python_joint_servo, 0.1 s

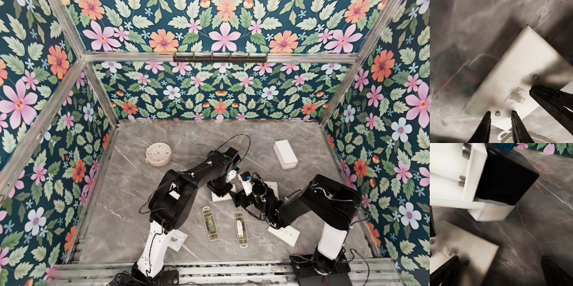R joints 41 107 26 51 11 7, 323 -62 38, 77 42 -49, 48 -88 0, 92. L joints -43 124 94 -60 2 8, 303 34 39, -2 1 -100, -76 -65 1, 23. Camera -108 106 923, 61 -8 -79, -11 -99 2
right.servo_j([0.721, 1.862, 0.456, 0.890, 0.196, 0.118])
right.gripper.move(0.092)
left.servo_j([-0.742, 2.164, 1.640, -1.056, 0.035, 0.138])
left.gripper.move(0.023)

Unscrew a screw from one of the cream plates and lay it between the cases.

right.servo_j([0.721, 1.876, 0.452, 0.875, 0.199, 0.114])
left.servo_j([-0.735, 2.146, 1.633, -1.049, 0.031, 0.148])
left.gripper.move(0.022)
